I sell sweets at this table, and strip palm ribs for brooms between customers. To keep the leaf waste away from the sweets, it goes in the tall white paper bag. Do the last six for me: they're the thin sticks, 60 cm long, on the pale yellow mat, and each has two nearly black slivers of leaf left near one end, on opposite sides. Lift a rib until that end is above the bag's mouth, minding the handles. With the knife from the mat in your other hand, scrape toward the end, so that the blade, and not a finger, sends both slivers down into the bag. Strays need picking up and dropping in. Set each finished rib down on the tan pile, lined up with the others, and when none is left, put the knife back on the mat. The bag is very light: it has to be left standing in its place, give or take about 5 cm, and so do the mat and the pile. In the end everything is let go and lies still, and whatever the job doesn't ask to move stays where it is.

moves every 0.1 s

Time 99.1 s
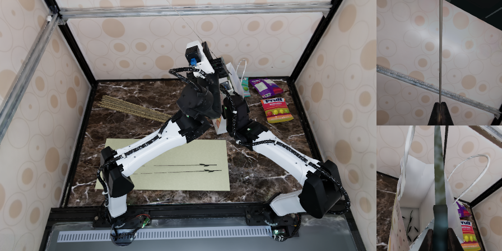C558 R544675394514528595590456500017 L511603380495467594591460491001

R507500501 L475466481
R508502500498501497490 L477468481
R506503498498502497490 L484468482
R503504497497502496490 L492468484
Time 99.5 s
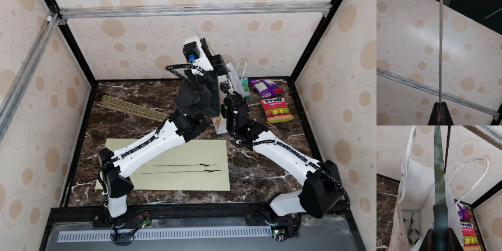C558 R544675395513527596590457500017 L509597377495466594591459490001

R496492490497502497490 L496476489
R490480484497502497490 L504493496498498502500
R491479487 L510509502496498506500
R499481492 L511511503496498507500
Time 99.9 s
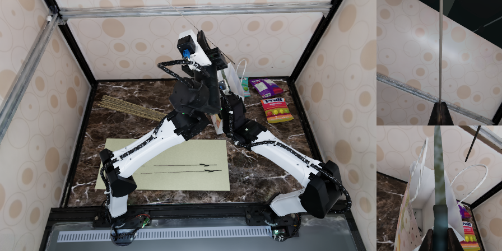C558 R540671391513528595590456501017 L508592376493464593589456489001

R507493497499503499490 L506507501497499505500
R507496498499503498490 L503504499497499504500
R506494499 L502503499497499503500
R506494499 L502503499497499503500
